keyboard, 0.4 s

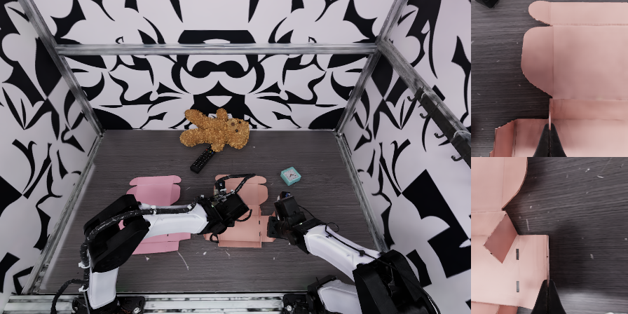R 149 837 368, -17 87 46, 98 20 -2, 1. L -45 831 419, -1 80 60, 100 3 -2, 1. Camera 878, 1 78 63, 100 -1 0

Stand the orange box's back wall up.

R> w1 x1 L> a2 w2 z13
